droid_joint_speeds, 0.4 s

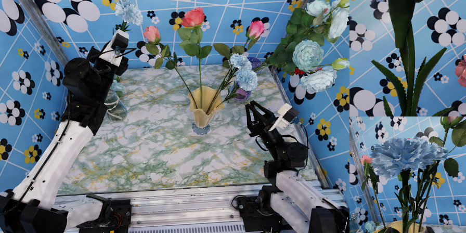R joints -3 53 6 73 -30 33, 274 -239 290, 80 45 39, 57 -77 -30, 27. L joints -18 74 72 14 -3 39, 413 180 472, 95 -25 21, -8 -79 -61, 4. Camera -88 29 827, 53 -1 -85, -5 -100 -2

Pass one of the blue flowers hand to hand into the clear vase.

[0.00, -0.05, 0.01, -0.07, 0.01, -0.02, 0.69, 0.01, 0.00, 0.00, 0.01, -0.01, 0.00, 1.00]
